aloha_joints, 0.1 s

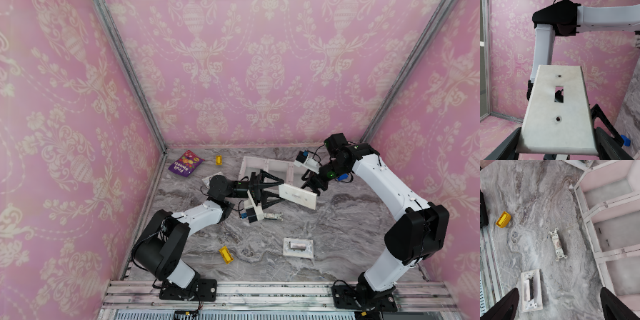R joints 16 99 94 -70 -36 -43, 324 -106 230, 4 63 -78, 91 -34 -24, 79. L joints -30 87 44 71 65 56, 226 -3 339, -13 -97 19, -16 -17 -97, 71. Camera -134 88 897, 65 5 -76, 5 -100 -3
[-0.520, 1.511, 0.772, 1.243, 1.130, 0.975, 0.76, 0.284, 1.724, 1.647, -1.219, -0.626, -0.759, 0.85]

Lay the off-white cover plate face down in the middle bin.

[-0.524, 1.515, 0.793, 1.245, 1.108, 1.460, 0.52, 0.235, 1.593, 1.588, -1.275, -0.786, -0.678, 1.00]
